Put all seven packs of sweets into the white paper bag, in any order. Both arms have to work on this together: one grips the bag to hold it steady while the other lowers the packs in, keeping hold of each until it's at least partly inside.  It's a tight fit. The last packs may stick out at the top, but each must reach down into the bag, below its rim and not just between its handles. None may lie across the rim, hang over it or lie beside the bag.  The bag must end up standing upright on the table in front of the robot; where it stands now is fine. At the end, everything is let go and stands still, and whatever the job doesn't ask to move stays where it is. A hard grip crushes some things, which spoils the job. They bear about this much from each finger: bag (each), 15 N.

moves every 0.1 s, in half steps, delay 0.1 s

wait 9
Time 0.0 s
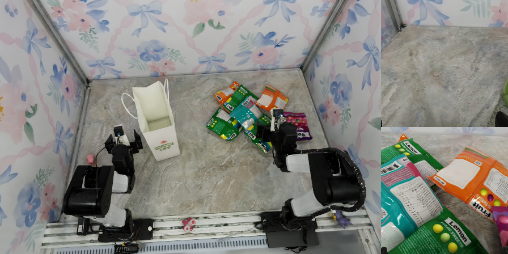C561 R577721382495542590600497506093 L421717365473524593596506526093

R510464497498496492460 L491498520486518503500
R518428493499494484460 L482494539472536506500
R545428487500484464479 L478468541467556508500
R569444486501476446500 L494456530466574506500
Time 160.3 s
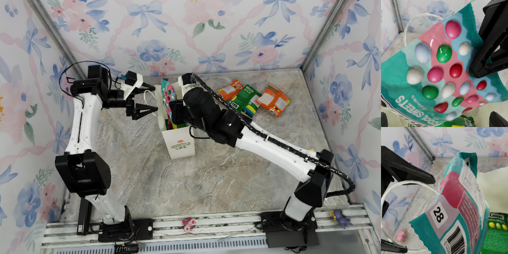C561 R478660363438545564578544544011 L464660368595525517518499402083

R491534475505500512500
R496524468505502512500
R504508470507502512500
R511480487509504513500
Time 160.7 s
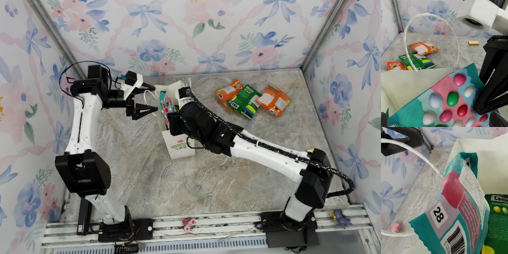C561 R475671359437545563577545545011 L464660368595525517518499402083

R511478491505504510500
R510480493504502508500
R510482493504502506500
R512484493502502506500
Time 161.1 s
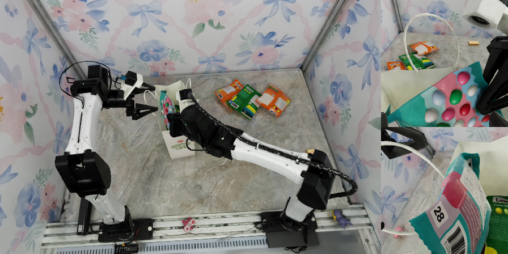C561 R475670359437542565577546545011 L464660368595525517518499402083

R512486493502502506500
R510486493
R506490494
R502496494
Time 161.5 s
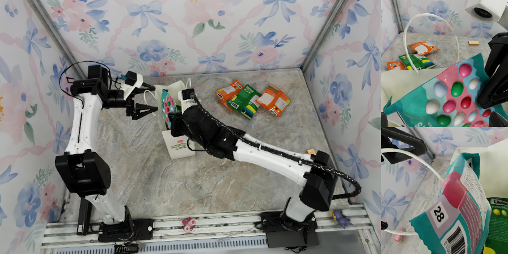C561 R476669359437540567577547544011 L464660368595525517518499402083

R498502494
R496506496
R496506496
R496506496
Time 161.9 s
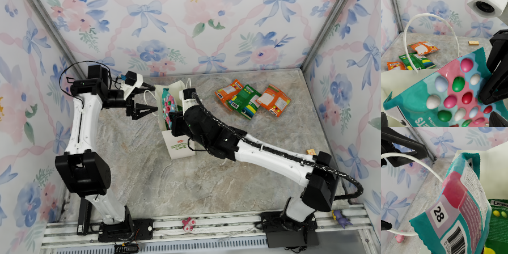C561 R477668358437539567576548544011 L464660368595525517518499402083

R498506496
R498506498
R498506498
R498506498
R498506498
R498504498
R498504498
R498504498
R500504498
R500504498
R500504498
R500504498
R500504500500498498522
R500504498500498498522
R502504502500502498512
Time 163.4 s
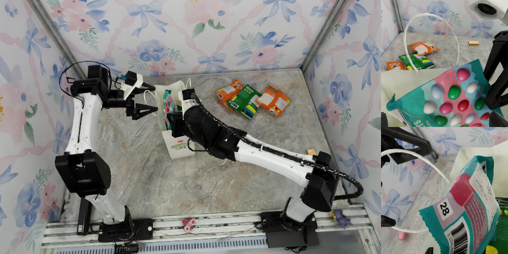C561 R476668357435540565575548546026 L464660368595525517518499402083

R509502513
R511504515502506498500
R511504515502506498500
R509502511
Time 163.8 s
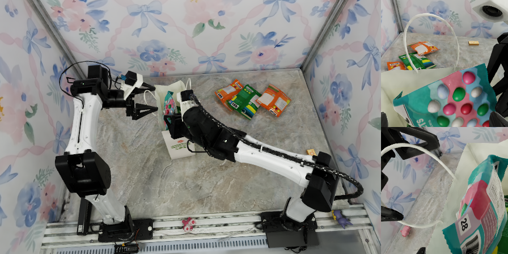C561 R475668356434540564574548546032 L464660368595525517518499402083

R506498508
R525476485
R544454464
R576446438509496490500
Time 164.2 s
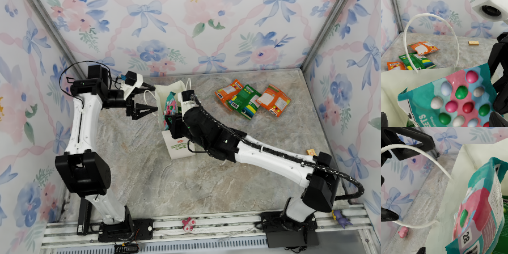C561 R477667356436540565575548545032 L464660368595525517518499402083

R597448423515492483500
R617482425524488465520
R628516441531486452520
R629558489536490436511
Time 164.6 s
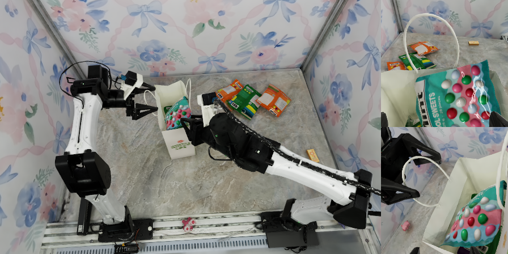C561 R494655345435535567575540552046 L464660368595525517518499402083

R625578529538494428500
R608592574539500422500
R591600591537500420500
R568596600535498420500
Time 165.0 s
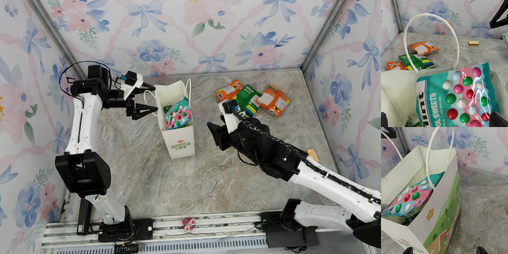C561 R516664350448540576583505555052 L464660368595525517518499402083

R556588605534496424500
R554584609532496424500
R562586608528496424500
R574582602524498423500
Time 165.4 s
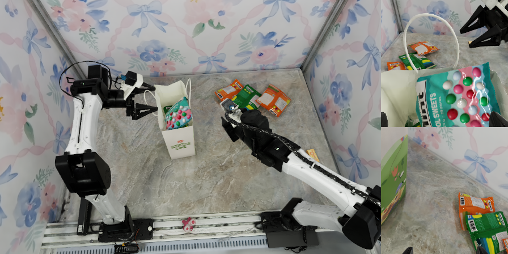C561 R528679366467545583579465550052 L464660368595525517518499402083

R585578597520498425500
R593578587516498425500
R600580580512500425500
R606582566506498424500
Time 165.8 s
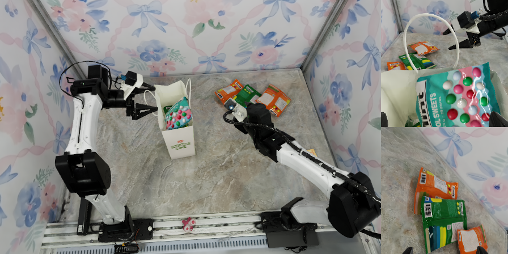C561 R544691380486547587561435545052 L464660368595525517518499402083

R613584559502498424500
R620584547498498424500
R622584539494498426500
R606590532492496433500
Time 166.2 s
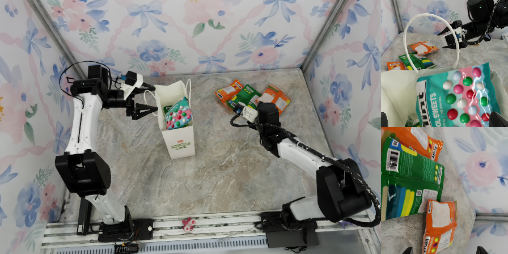C561 R564704388506548587534417543052 L464660368595525517518499402083

R593594527491496443500
R553588523494494462500
R525576521497494478500
R503542518501494490500
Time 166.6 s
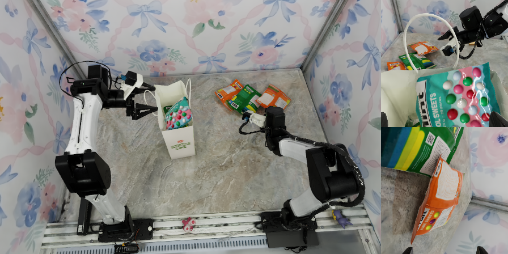C561 R578719391519550585512413548052 L464660368595525517518499402083

R499520514502496496500
R502512508
R502516504
R502522502
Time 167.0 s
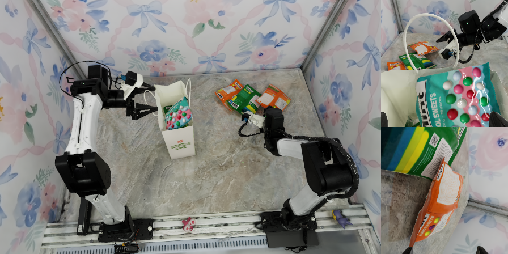C561 R578720393519547586508412546052 L464660368595525517518499402083

R502524500
R500524500
R498518500
R496510500
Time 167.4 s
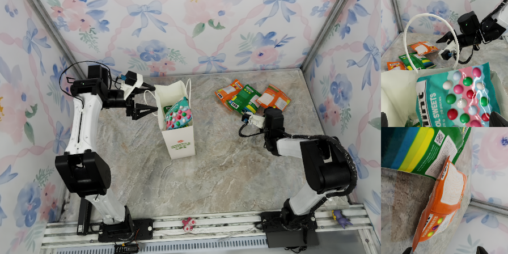C561 R579722393519548586508412547052 L464660368595525517518499402083

hold
hold
hold
hold
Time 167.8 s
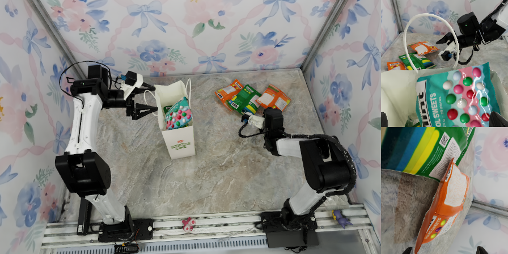C561 R579723393519548585508413548052 L464660368595525517518499402083

R491452489500498500540
R481402477500496500540
R441372481500480500522
R404360492502466502500
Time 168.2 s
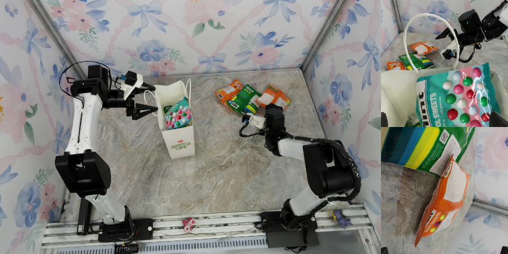C561 R578717391518549585508413549092 L464660368595525517518499402083

R370390493498452500500
R359426480488446497500
R360436462486444495500
R362422456490442495500
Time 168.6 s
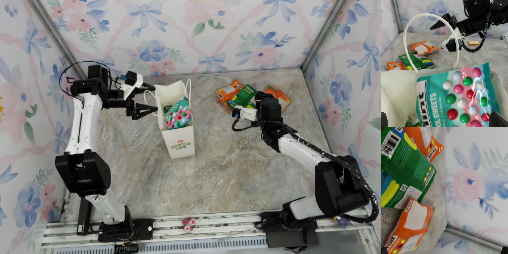C561 R559700391498547588498412547092 L464660368595525517518499402083

R367406444496442498500
R370398434498440498500
R376400421498440498500
R381402411498440498500
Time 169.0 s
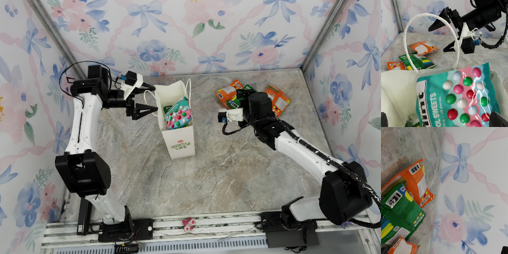C561 R537688385472549583483413546092 L464660368595525517518499402083

R392402398498440500500
R400402388498440500500
R411402377498440500500
R419400369500442500500
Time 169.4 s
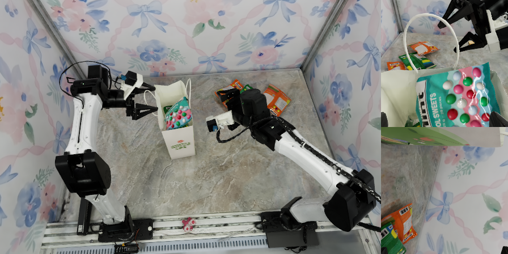C561 R519675372449549571471413539092 L464660368595525517518499402083

R425406368500442500500
R431412370500444500500
R435442418500460500500
R434472460500474498500
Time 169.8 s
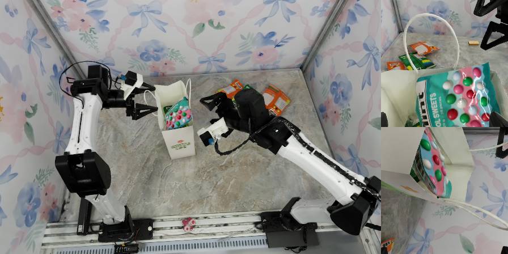C561 R505661355430547554462412528092 L464660368595525517518499402083

R444496495498486498500
R453510509496492496500
R474498503
R486476493504496504500
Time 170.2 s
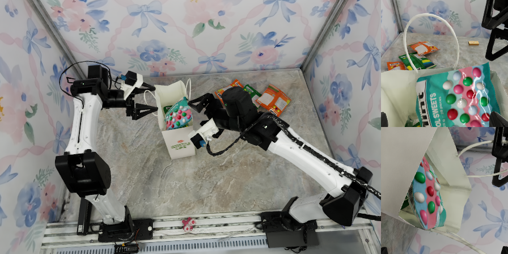C561 R497663355428551548458414528092 L464660368595525517518499402083

R493466488506496504500
R495466488506496504500
R495466488506496506500
R497466490504496504500
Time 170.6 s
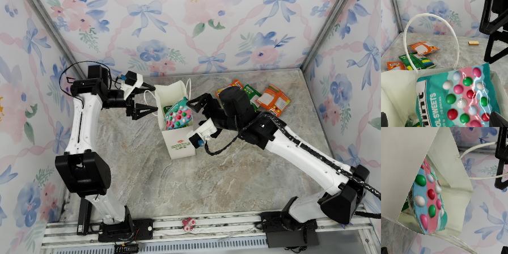C561 R496664355428551548458414528092 L464660368595525517518499402083

R497472490504498504500
R498478492
R502496492
R504498494
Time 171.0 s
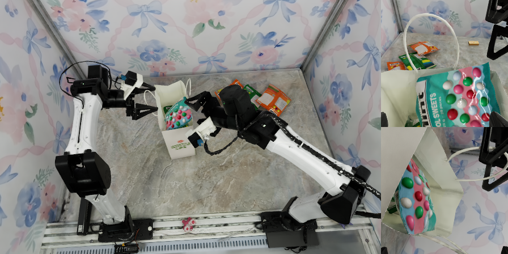C561 R495660354426548548459412525092 L464660368595525517518499402083

R506498496
R506498496
R504500498
hold
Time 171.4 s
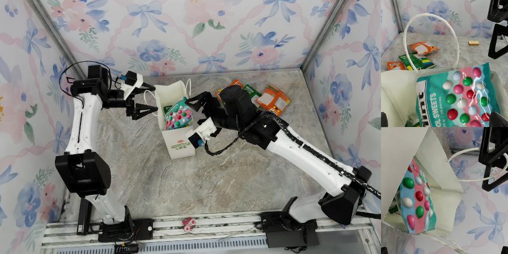C561 R496660354426548548459412525092 L464660368595525517518499402083

hold
R500506502
R500504502
R500506502
R500506502
R500504502
R500504502
R500504502
R500504502
R500504502
R500504500
R492510508
R483516515
R475518521
R467518524
R460508526
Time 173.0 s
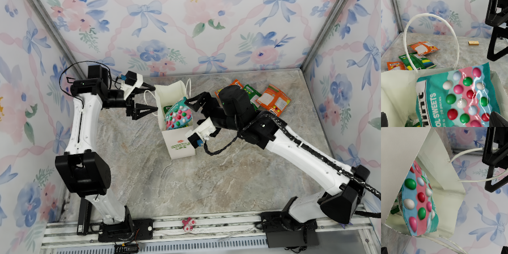C561 R495662355427550547458413527092 L464660368595525517518499402083

R459490524
R457474522506500508500
R457468520506500508500
R451468515506500506500
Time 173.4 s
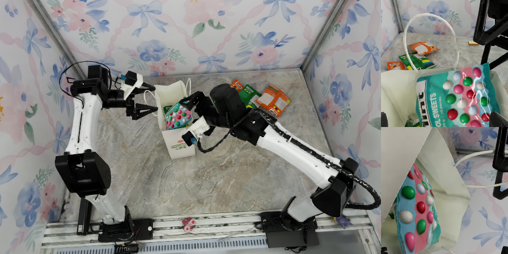C561 R491664357429552547456414528093 L464660368595525517518499402083

R441466511504498508500
R430462502503494510500
R420460495505492514500
R412456491505490518500 L506500498
